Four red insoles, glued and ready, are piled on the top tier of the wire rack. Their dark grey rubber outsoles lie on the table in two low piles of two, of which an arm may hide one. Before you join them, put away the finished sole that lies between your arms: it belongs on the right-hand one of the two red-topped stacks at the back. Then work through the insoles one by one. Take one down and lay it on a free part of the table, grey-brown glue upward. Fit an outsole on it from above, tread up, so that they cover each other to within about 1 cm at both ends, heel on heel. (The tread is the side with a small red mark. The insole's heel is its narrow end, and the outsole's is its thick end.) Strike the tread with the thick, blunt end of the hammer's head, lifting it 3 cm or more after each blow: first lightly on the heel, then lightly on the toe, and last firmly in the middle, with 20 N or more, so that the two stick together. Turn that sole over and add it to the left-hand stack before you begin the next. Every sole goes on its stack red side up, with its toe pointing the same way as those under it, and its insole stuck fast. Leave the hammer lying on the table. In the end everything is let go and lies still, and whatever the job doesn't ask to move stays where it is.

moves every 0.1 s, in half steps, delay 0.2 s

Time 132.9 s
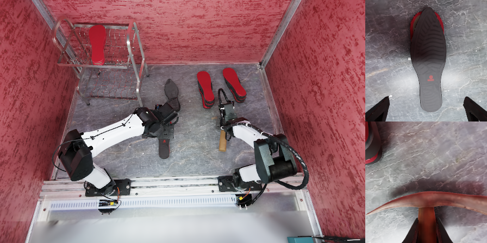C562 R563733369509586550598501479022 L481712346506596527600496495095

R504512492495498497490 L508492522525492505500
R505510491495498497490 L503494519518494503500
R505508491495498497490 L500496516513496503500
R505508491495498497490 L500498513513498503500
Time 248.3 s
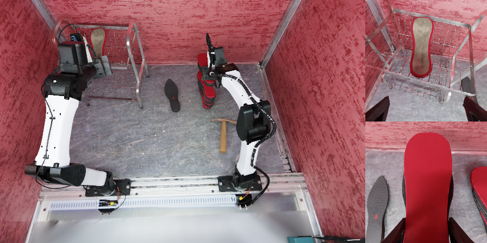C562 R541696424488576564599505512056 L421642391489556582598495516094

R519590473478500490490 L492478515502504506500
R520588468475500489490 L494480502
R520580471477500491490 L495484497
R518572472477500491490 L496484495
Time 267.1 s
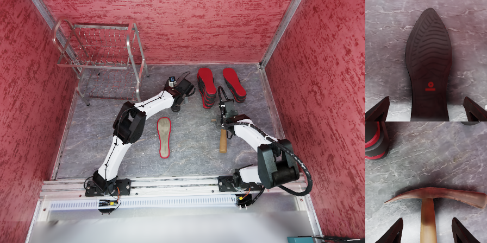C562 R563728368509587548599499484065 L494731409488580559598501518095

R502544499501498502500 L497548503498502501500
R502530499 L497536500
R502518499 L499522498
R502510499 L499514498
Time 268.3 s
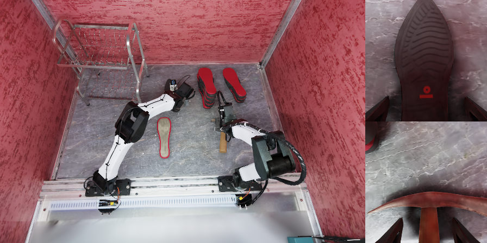C562 R563736369508587549599500485065 L495737410489580559599501517095

hold
hold
R500500497500500500460 L497500500500498500460
R502500499500500500460 L499500498500498500460
R502500499500500500460 L499500498500500500460
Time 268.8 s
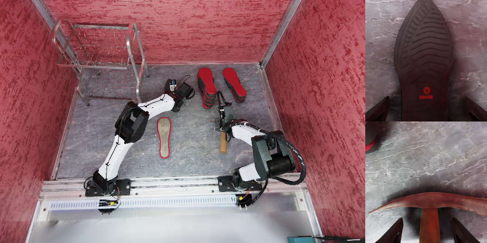C562 R563736369507587549599500486056 L495737410490580560599500517085

R498498501500500500480 L500500497500500500472
R496498501500498500484 L500500497500500500474
R496498501501498502484 L500500497500500500475
R496498501501498502484 L500500497500500500475
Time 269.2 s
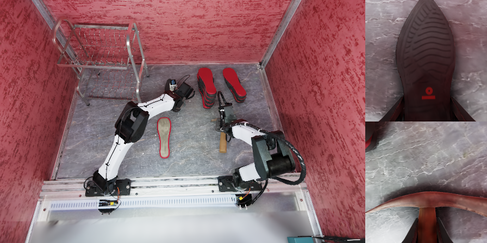C562 R563736369508587549599499485023 L495738410489580560599501517057

R497498500
R498498501
hold
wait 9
L500480497
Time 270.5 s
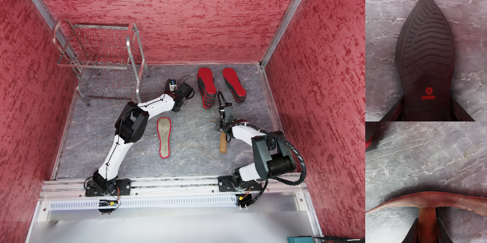C562 R563736369508587549599499486023 L495738410489580560599501517057

L500462497
L502424477503500495490
L502388456508502491490
L494380409508504491490
L494376377509506489490
L496398355509508489490
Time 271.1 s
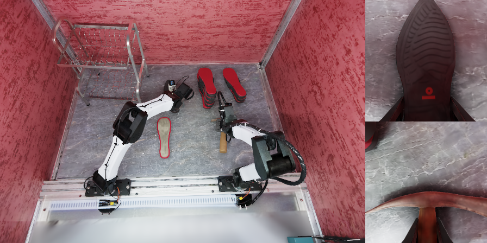C562 R563736369508587549599499486023 L492735406488581558599502517057

L492422350511506491490
L482444354509504492490
L478450359512502493490
L482446366515500490490
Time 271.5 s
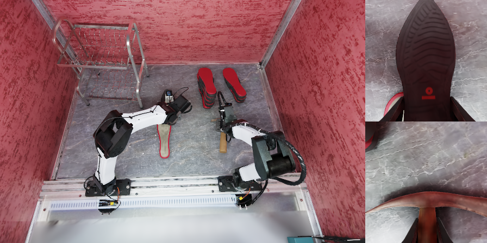C562 R563736369508587549599499486023 L489727380492583556600503509057

L485444369517500489490
L496450386518502485490
L500458401517504483490
L497486434515500487490
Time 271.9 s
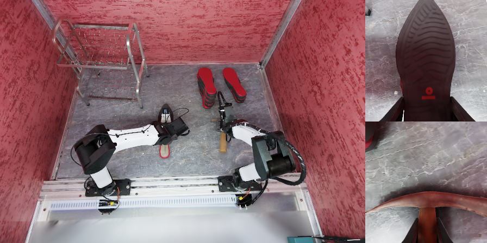C562 R563736369508587549599499486023 L486725355497582557600502502057

L495506460512498490490
L489516483510494497490
L485514494508494501490
L495496504510494499490
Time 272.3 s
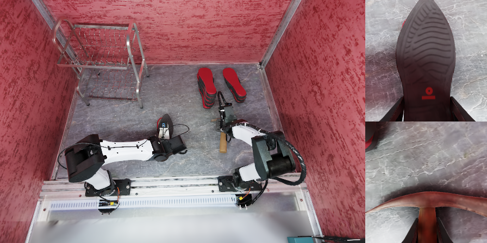C562 R563736369508587549599499486023 L484728341501582558600501498057

L501490507510496499490
L505484509509496498490
L504484507509498498490
L504484507509498498490
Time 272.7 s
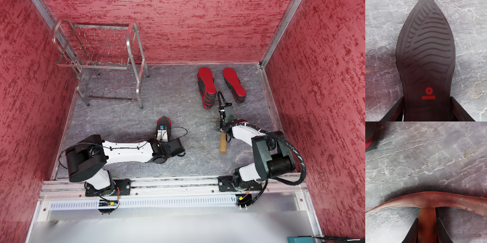C562 R563736369508587549599499486023 L482730340499582558600502499057

L504484507509498498490
L504484507509498498490
L504486505506498498490
L504488505
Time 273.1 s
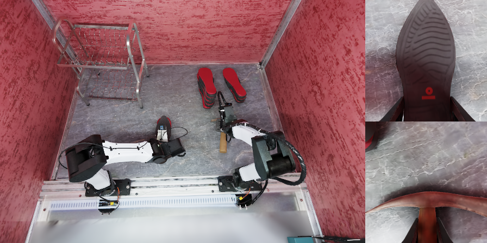C562 R563736369508587549599499486023 L482730341499581559600502500057

L505490503
L504492502
L506492501
L506492501
